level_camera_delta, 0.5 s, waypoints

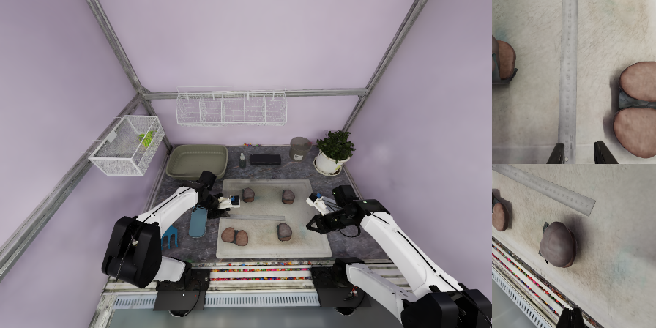R 258 673 219, -55 83 6, 80 51 32, 0. L -89 705 293, 53 85 -1, 0 -1 -100, 23. Camera 795, 0 77 63, 100 1 0

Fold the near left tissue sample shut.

R415503494506513505500 L448497435498510479499
